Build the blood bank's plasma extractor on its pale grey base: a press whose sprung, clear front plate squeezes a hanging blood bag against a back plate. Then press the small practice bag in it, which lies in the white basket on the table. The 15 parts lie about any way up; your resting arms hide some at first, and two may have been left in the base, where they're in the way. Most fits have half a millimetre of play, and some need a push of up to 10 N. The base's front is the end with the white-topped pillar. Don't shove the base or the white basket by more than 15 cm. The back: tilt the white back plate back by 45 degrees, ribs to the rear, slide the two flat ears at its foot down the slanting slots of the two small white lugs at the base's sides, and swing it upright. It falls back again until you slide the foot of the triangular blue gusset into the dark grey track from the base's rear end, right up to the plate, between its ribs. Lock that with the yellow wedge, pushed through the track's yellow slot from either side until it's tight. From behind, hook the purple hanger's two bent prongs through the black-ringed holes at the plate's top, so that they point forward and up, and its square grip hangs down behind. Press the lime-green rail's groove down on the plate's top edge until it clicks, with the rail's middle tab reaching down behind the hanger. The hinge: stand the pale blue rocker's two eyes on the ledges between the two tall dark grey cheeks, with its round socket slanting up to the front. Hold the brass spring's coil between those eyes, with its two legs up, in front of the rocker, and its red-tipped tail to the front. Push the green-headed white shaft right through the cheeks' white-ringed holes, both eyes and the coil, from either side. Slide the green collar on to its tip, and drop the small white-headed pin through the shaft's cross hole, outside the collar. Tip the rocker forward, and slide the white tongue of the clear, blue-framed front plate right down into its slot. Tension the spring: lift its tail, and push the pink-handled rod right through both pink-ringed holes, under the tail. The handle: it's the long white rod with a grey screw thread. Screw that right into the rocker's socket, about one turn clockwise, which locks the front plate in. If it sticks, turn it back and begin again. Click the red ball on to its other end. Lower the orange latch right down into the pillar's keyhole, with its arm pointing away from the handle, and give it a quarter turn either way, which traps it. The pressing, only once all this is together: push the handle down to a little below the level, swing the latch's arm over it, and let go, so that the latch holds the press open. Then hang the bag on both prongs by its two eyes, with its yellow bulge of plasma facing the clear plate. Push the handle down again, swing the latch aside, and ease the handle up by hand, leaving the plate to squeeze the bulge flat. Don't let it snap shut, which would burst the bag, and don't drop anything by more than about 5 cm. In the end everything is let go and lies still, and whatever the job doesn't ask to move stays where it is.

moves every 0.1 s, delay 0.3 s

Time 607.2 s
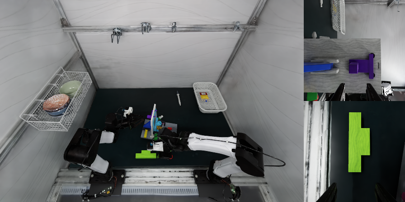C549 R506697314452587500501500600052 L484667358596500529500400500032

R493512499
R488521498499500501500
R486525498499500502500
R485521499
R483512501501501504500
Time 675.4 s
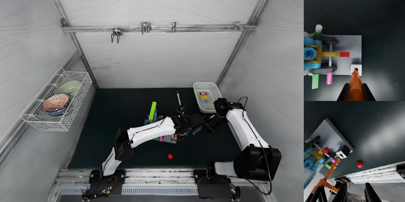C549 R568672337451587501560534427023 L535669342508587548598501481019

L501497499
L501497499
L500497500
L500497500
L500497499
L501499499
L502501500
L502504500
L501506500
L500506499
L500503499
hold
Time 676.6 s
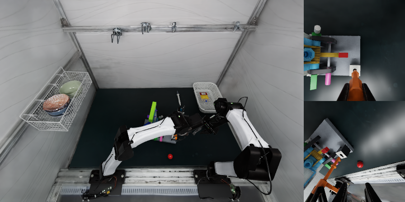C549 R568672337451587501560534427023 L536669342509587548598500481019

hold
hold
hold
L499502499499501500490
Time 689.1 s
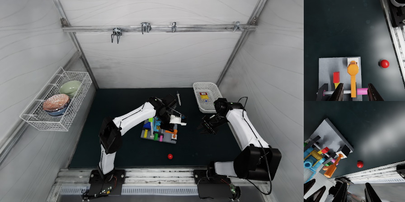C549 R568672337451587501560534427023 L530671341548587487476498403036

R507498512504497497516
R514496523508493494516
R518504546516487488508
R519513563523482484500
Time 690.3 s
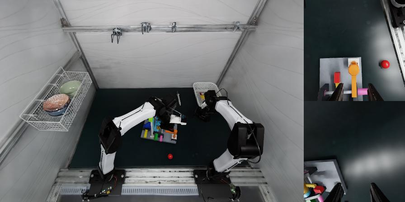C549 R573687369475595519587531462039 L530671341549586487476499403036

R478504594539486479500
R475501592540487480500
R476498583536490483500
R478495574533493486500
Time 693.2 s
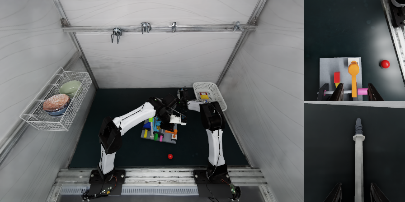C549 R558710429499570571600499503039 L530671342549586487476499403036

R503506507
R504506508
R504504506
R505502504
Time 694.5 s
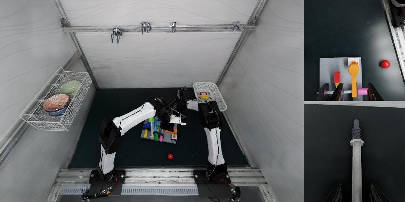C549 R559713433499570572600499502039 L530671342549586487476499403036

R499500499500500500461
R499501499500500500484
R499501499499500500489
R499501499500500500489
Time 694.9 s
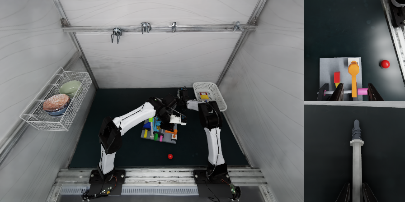C549 R559713433499570572600500502014 L530671342549586487476499403036

R499501499500500500489
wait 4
R500488499 L495486500499498500500
R501475499 L489471501499496499500
R491453489499494494490 L484446499497488498500
R482432480498488489490 L481425495495481495500
R471417466498479482490 L476414489491474493500
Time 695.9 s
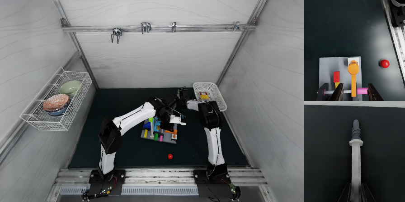C549 R559713433499570572600500501012 L529671342548587487477498403036

R463411458500472478490 L471415485487469492500
R464421446499468474490 L463425485483466491500
R471436438497467471490 L459434486480464490500
R480451432496466468490 L454445490478463488500
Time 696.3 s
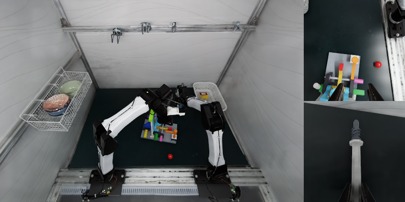C549 R554700427497573568599491514012 L525649342555583494495496400036

R486461427495466467490 L453450494479463486500
R491467425495465467490 L450461499481463485500
R494467425497465468490 L449472503482464484500
R499469425498464468490 L447489509484464484500
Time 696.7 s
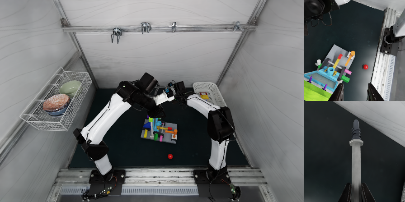C549 R541680414491573568587473541012 L513630341563577504526483405036

R502471425498464469490 L448497516488464484500
R507476425498464469490 L449509521492463484500
R511480425499464469490 L449515524496463484500
R515487427499464470490 L449526524499464485500
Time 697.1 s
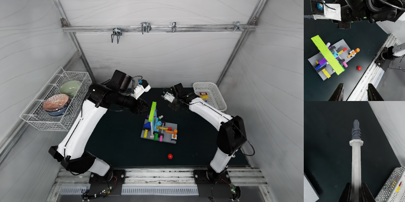C549 R535668390488578561552452571012 L490621343568570522562461432036

R517490431499464470490 L450529526502465487500
R517497442499468473490 L453534524505468489500
R516502451500472476490 L455535523506469491500
R513510466499480482490 L461531520507473493500
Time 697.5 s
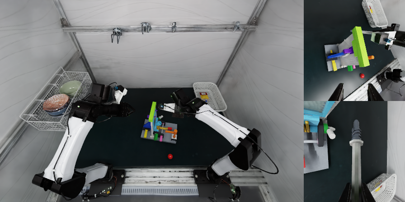C549 R533661369487581557509444582012 L470632347562566543579448467036

R509512478499486486490 L466525519508477495500
R507507488500492491490 L475514517508483496500
R507503491501495494490 L480509515507487498500
R507500493501497496490 L489499513507492499500
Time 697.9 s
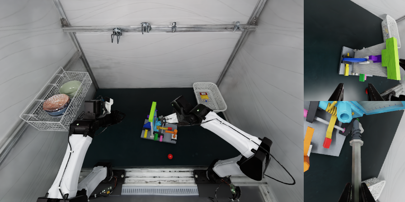C549 R535662357488584553477446581012 L455648350550562560580441495036

R507499494501498497490 L494495511506496500500
R506496494501498498490 L497493510505498500500
R506496494 L498493509504499501500
R505496495 L498495507504499501500
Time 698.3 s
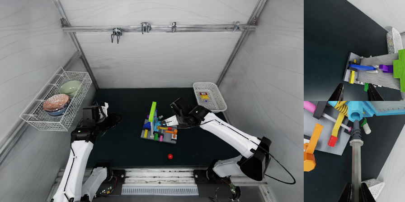C549 R535664355489585551472448580012 L450653352543560567579439504036

R504498496 L498495507503499501500
R503501497 L499496506
R502503498 L499498504
R501502498 L500499502
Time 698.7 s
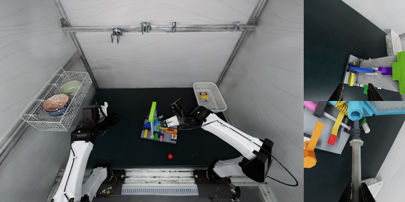C549 R536663355489584553470447579012 L450652353542558570579438503036

hold
hold
hold
hold
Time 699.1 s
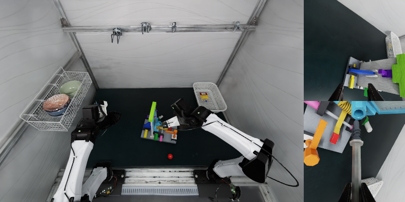C549 R536663354490585552469448579012 L449652354541557571579439503036

R497500502501501500490
R494500503502502499490
R494500503502502500490
R493502504
R494504506
R494504506
R494503505
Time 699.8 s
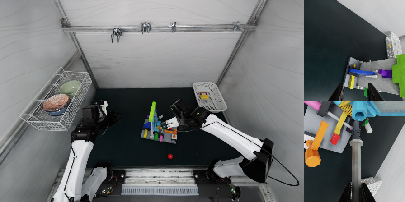C549 R536663353491584553468447579012 L449652354541557571579439503036

R495502505
R495502505
R495502505
R495502505
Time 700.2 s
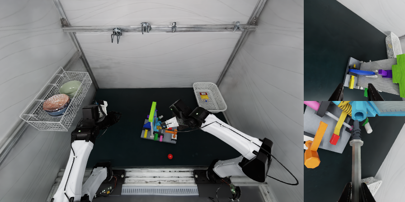C549 R535664353491584553468447579012 L449652354541557571579439503036

R496502504
R497500503
R498498502
hold
hold
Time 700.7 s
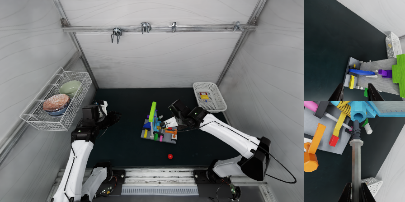C549 R534665354492584553470447579012 L449652354541557571579439503036

hold
R499499500501500500490
R498499499
R498499499
R498501500
R498502501
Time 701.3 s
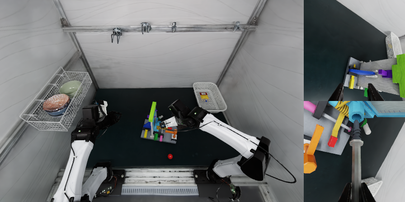C549 R534664354491584554470446579012 L449652354541557571579439503036

R497503501
R497503501
R497504501
R497504501
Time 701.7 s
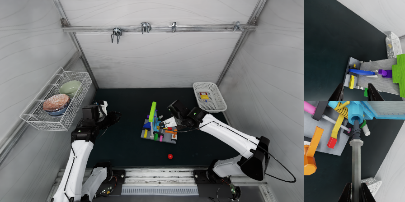C549 R533665354491584554470446579012 L449652354541557571579439503036

R496504500
R496505500
R497505500
R499504501
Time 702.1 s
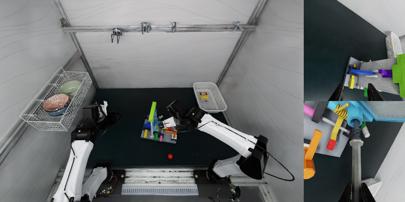C549 R532665355491583554470446578012 L449652354541557571579439503036

R500503500
R501503500
R501503500
R501503500
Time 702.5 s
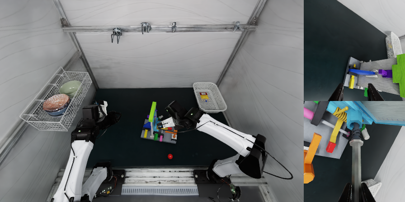C549 R531666355491583555470445578012 L449652354541557571579439503036

R501503500
R501503500
R501502500
R501502500
R501502499
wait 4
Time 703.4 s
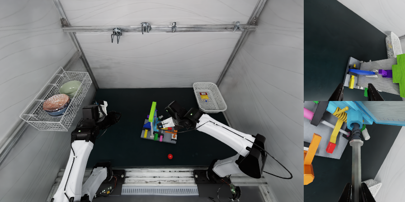C549 R531667355491583555470446578013 L449652354541557571579439503036

R499501500
R497503500
R495504501
R493505501
R493505501
R492505501
R492506502
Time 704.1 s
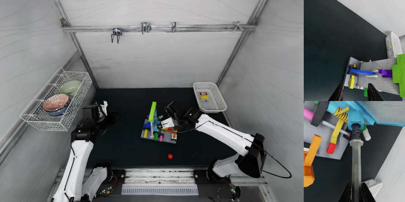C549 R530667355492584554470446579013 L449652354541557571579439503036

R500500500
R500500500500500500490
hold
hold
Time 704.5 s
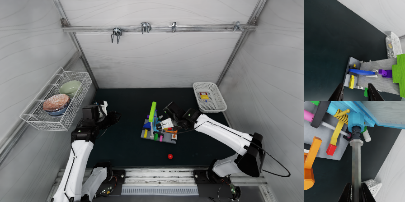C549 R529668355492583555470446578013 L449652354541557571579439503036

R500499500
R501498499
R500498499
R500498499
R500498499
R500498499
R500498499
R500498499
R500498499
R500498499
R500498499
R500498499
R500497499
R500497500
R500497500
R499498501
R499498501
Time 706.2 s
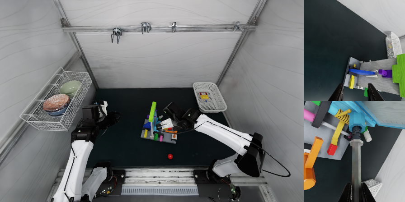C549 R529668355493584554470446579013 L449652354541557571579439503036

R499498501
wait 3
R498501501
R496503501
R494504502
R492505502
R492507503
R491508503
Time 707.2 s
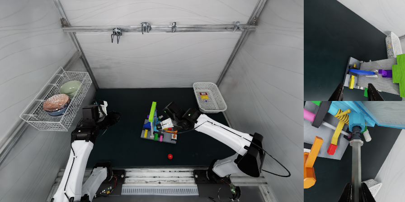C549 R529667355493584554470446579013 L449652354541557571579439503036

R492508503
R494506502
R495504502
R496504502
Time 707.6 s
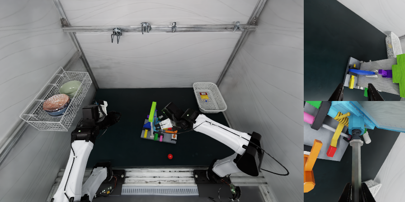C549 R528668355493583555469446578013 L449652354541557571579439503036

R496504502
R496504502
R497503501
R498502501
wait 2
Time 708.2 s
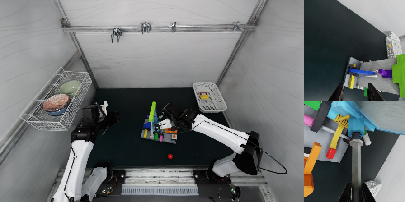C549 R527669355493583555469446578013 L449652354541557571579439503036

R499501500500500500518
R499501500500500500518
R500500500500500500515
R501501499
R502501498
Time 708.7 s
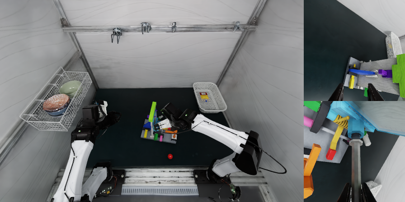C549 R527669355492583555470446578021 L449652354541557571579439503036

R502501498
R504491491
R505481484
R506471479
R509464478
